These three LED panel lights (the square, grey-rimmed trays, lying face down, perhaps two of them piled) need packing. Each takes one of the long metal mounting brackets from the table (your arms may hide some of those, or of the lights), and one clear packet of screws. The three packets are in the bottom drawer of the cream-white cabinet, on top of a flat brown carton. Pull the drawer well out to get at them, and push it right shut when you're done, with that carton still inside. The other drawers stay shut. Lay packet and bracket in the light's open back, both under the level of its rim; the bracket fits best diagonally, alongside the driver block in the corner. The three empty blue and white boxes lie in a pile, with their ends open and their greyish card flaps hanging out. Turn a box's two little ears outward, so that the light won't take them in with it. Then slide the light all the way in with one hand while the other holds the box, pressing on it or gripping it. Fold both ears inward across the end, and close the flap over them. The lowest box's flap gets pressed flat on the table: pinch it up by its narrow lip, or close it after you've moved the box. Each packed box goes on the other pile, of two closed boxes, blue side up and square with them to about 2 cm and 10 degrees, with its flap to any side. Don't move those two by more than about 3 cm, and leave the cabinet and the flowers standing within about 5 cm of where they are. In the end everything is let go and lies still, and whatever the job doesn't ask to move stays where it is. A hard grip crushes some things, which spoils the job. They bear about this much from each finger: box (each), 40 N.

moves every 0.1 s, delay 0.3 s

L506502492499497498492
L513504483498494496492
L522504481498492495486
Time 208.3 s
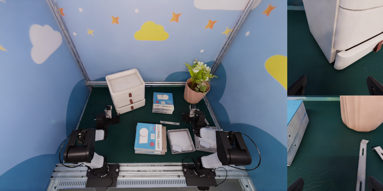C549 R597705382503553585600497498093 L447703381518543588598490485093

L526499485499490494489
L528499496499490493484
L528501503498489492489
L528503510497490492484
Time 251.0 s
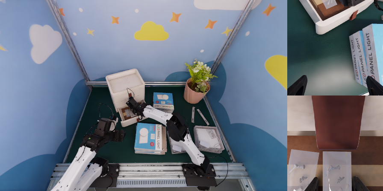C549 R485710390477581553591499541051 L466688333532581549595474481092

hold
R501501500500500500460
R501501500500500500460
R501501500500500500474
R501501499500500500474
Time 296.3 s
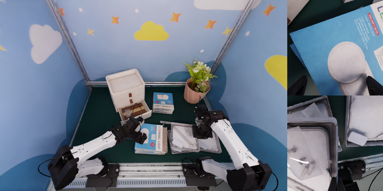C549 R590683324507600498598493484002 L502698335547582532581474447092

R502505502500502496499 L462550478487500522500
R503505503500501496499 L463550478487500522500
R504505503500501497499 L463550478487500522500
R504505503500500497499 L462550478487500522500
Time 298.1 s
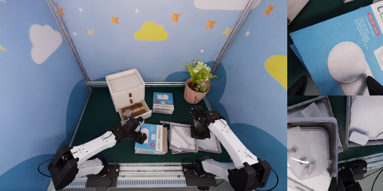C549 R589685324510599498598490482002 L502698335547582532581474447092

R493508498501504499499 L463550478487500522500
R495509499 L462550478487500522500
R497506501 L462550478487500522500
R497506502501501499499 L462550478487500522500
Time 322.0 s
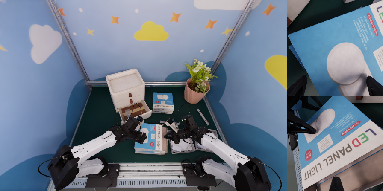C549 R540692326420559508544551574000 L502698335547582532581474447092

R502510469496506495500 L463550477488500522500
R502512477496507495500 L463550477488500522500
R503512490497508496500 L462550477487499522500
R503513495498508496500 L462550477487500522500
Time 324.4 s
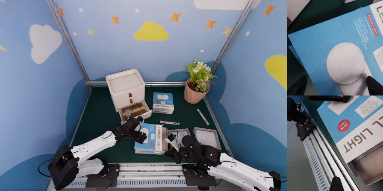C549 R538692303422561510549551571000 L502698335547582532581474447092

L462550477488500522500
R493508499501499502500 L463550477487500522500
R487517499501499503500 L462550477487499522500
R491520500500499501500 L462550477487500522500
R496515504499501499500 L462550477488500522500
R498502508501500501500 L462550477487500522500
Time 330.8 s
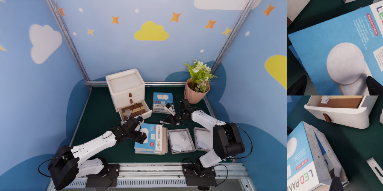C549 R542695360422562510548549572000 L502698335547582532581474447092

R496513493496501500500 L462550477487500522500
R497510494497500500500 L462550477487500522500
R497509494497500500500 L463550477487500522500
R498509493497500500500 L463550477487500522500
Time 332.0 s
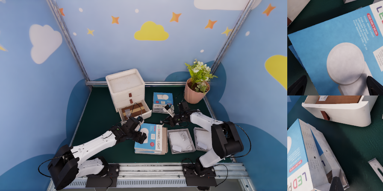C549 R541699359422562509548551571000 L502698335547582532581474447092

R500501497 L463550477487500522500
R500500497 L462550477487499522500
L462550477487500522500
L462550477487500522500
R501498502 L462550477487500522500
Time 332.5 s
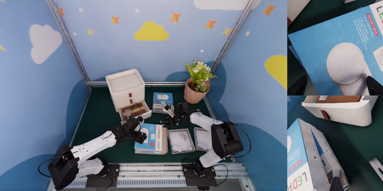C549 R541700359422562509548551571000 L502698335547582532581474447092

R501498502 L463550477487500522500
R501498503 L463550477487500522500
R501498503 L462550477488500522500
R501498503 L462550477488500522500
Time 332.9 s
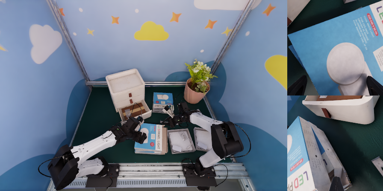C549 R540700358422562507548552571000 L502698335547582532581474447092

R501498503 L462550477487500522500
R501499503 L462550477487500522500
R501499502 L462550477487499522500
R500499502 L463550477487500522500
R501497500 L462550477487500522500
R501496497 L462550477487499522500
R502495493 L462550477487500522500
R502493489 L462550477487500522500
R502495483 L462550477487500522500
R502497480 L463550477487500522500
R505501480 L463550477487500522500
R507503481 L462550477487500522500
R502505485 L462550477488500522500
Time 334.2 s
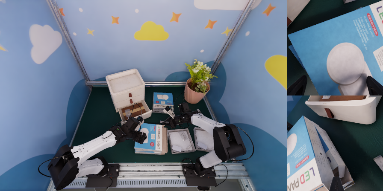C549 R541698355421561509548551572000 L502698335547582532581474447092

R497505489 L462550477487500522500
R494505494 L462550477487500522500
R492504497 L462550477487500522500
R494503498 L463550477487500522500
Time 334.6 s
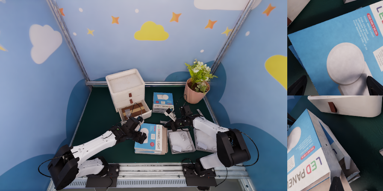C549 R542699350422562508548552570000 L502698335547582532581474447092

R497502498 L463550477487500522500
R502501488 L462550477487500522500
R506500478 L462550477487500522500
R507498472 L462550477487500522500
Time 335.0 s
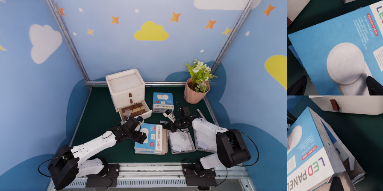C549 R540700349421561507547553570000 L502698335547582532581474447092

R507498474 L463550477487500522500
R506501477 L463550477487500522500
R505504484499501497500 L463550477488500522500
R504505486498501497500 L462550477488500522500
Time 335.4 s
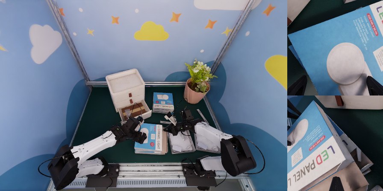C549 R542698341420560509547552572000 L502698335547582532581474447092

R504504487499500497500 L462550477487499522500
R505505487499500497500 L462550477487500522500
R505504487500500497500 L462550477487500522500
R505504488500500497500 L462550477487500522500
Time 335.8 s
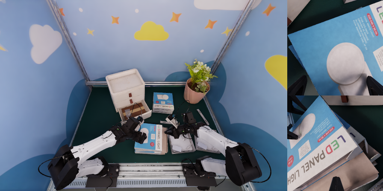C549 R543698337420560509547552571000 L502698335547582532581474447092

R505505488500500497500 L463550477487500522500
R504505488500500497500 L463550477487500522500
R504506491499501497500 L462550477487500522500
R503505494499501497500 L462550477487499522500
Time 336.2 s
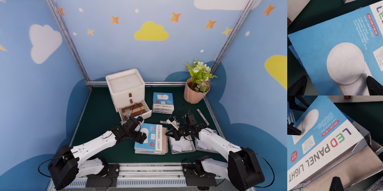C549 R544697335420560509547552571000 L502698335547582532581474447092

R502505497500500497500 L462550477487500522500
R502506497500500497500 L462550477487500522500
R502505498500500497500 L462550477487500522500
R502505498 L463550477487500522500
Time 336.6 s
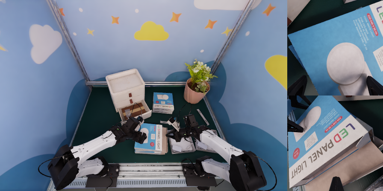C549 R545697333420560508547553571000 L502698335547582532581474447092

R502505498 L463550477487500522500
R501504498 L463550477487500522500
R501502499 L462550477488500522500
L462550477487499522500
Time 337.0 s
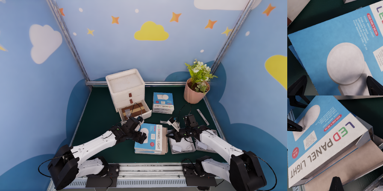C549 R545698333422561508548552571000 L502698335547582532581474447092

L462550477487499522500
L462550477487500522500
L462550477487500522500
R499499504505503499500 L466546480489500520500
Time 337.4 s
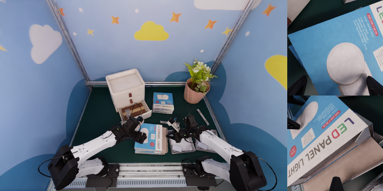C549 R545699332422562508549552570000 L502698335547582532581474447092

R498499507509507498500 L469541482490500518500
R496499511513510498500 L472537484491500516500
R496498516514512498500 L475532486492500515500
R496498517517514497500 L482524491494500511500
R496498516521515496500 L489515495496500507500
R491499504521511497500 L495508500498500504500
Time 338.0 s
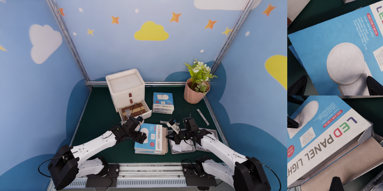C549 R544700332425563519554541573000 L502698335547582532581474447092

R487499498520508498500 L501501503500500501500
R490497502514507500500 L501497502
R496494510509508501500 L500494502501500500500
R500492516505508502500 L498494502502497500500
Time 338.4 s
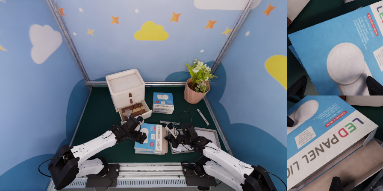C549 R541702328429562532557526578000 L502698335547583531581474447092

R500492514504506503500 L496497500503495499500
R499492511503504503500 L495498499506491498500
R498493510503504503500 L494500498508488496500
R498495507502503502500 L493504498509485495500
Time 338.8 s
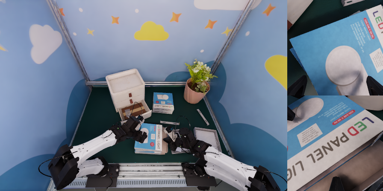C549 R540702328431562537560521577000 L503695336548581534581474448092

R499496505 L492504501510483494500
R500498503 L494504495512483493500
L495504488514484491500
R501498505505504499500 L496508490510489494500
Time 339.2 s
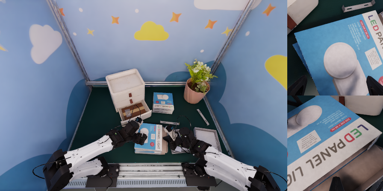C549 R540700330430559541561521576000 L502694333548576544584474453092

R502496509510508498500 L495510499506492496500
R503496512514512497500 L496513505503494499500
R504497513516514497500 L497517502501498501500
R498497506518512497500 L501515501
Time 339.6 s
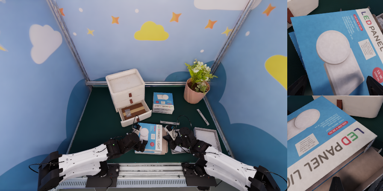C549 R540700332432557547565516574000 L502696327550567555586473456092

R492498498518509498500 L505511500
R486496492512502501500 L512503498500501499500
R487492495506499504500 L513498497500503497500
R487488497502497506500 L514495496499504496500
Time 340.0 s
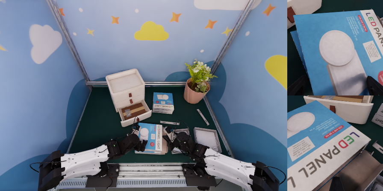C549 R537700330437551559569502572000 L504697328550567556586472457092

R480479494502493510500 L523487493499507491500
R473471491503490514500 L532480490499510486500
R474472491503490513500 L532480490500510486500
R475472491503490513500 L531480490500510487500
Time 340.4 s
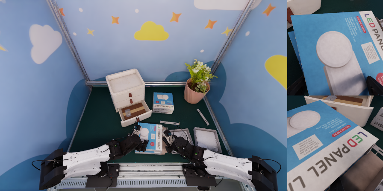C549 R537701330439551561571500571000 L504697328549567556586473458092

R475472491503490512500 L531480490500510487500
R475472491503490512500 L531480490500511487500
R475472491503490512500 L531480490500511487500
R475472491503490512500 L531480490500511487500
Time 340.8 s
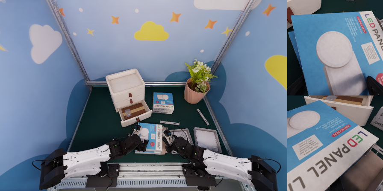C549 R537701330439551561571501570000 L504697328549567556587473458092

R475472491503490512500 L531480490500511487500
R475472491503490512500 L531480490500511487500
R474469491504490513500 L533473490501510485500
R473466492505490514500 L536467489502510483500
R476461491504490512500 L534461489502510484500
R478457490502490510500 L532454489501510486500
R476446491503488511500 L535445493502511484500
R474439493504486513500 L536439498503510483500
R479444504505484512500 L544445510504512482500
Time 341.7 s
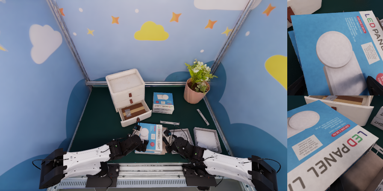C549 R537700330439551561571501570000 L504695327547568556587474458092

R483451513506481512500 L552451521505513482500
R483459511507479510500 L554458521505515482500
R485464513508479509500 L554463523505515483500
R485465516508479508500 L553463526506515483500
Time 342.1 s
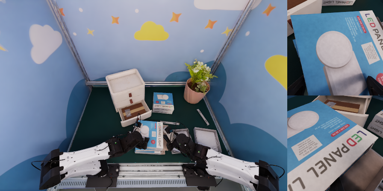C549 R540693336439550561572503570000 L507689333547568556588473460092

R489463524509481509500 L555461533507514483500
R483461515511482510500 L550460523508513482500
R484463516511482509500 L549459523509513482500
R486464520511483508500 L550459526509513483500
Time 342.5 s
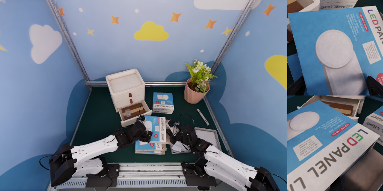C549 R545693344438552559571504571000 L512690341547570554587473459092

R491465531510485508500 L554458535510513483500
R486465521511485508500 L549460525510513483500
R486467520511484508500 L548461524510513483500
R487469523511484507500 L549462527509513483500
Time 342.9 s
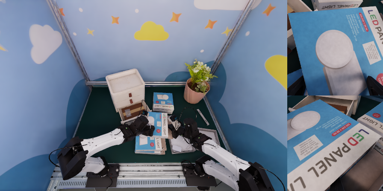C549 R549693353438553558571505571000 L516689350546570554587473460092

R491470532509486507500 L553463535509513484500
R491471535510486506500 L553463538509513484500
R490472535510485506500 L551464537509513484500
R488474534509484506500 L550465535509514485500
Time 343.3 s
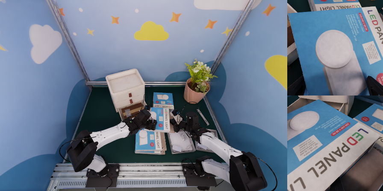C549 R553693363438553559571505570000 L520689360547570554587473460092

R488475534508484506500 L550467535509514485500
R488477534508484506500 L550468535509514486500
R487479531507484506500 L550469533508514486500
R487481530506484506500 L550471532508514487500
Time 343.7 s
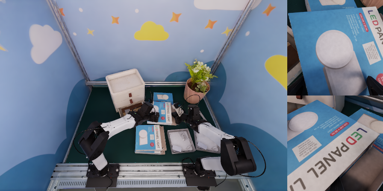C549 R559691379439552560571504570000 L526688376547568556588472460092

R485482530505484506500 L549473531507514488500
R484484527504483506500 L548475528506515488500
R483486526503483506500 L549476527506515489500
R482487524502483506500 L549478525505515489500
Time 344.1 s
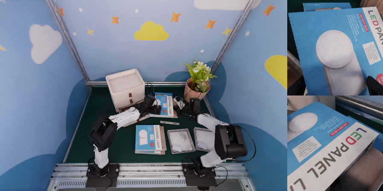C549 R564690394439550561571502570000 L531687390547566558588472461092

R481489521501483506500 L548479522505515490500
R477489510501483507500 L544480511505515490500
R475492504501484507500 L542482505505515490500
R474494502500484507500 L542484502505515490500
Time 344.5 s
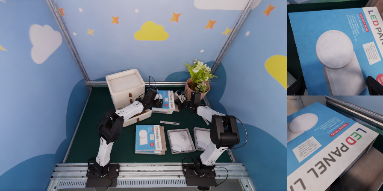C549 R567689406438549561571501571000 L535687402547566559588472461092

R474494504500484506500 L542484504505515490500
R474494502501484506500 L542484503505515489500
R473493498501485507500 L541483499505515489500
R471495493501485507500 L539484495505515489500
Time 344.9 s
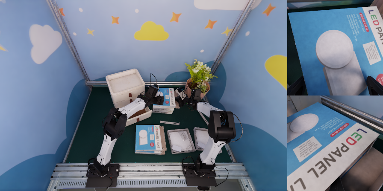C549 R569690412437549560570501572000 L536688408547566559588472461092

R470496491501485507500 L538485492506515490500
R469497490501485507500 L537486491506515490500
R469498491502485507500 L538487491506515489500
R469497491502485507500 L538487491506515489500
